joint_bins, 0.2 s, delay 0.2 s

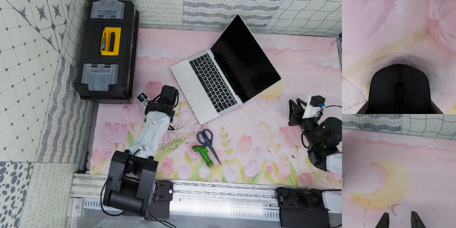R joints 2 89 16 52 -5 -4, 372 -267 80, 92 14 -37, 17 -98 4, 27. L joints -12 92 50 -40 -14 -57, 285 286 27, 15 19 -97, 72 -69 -3, 57. Camera 113 217 836, 24 2 -97, 6 -100 0

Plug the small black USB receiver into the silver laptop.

139 119 124 144 110 94 74 127 91 118 132 164 131 127
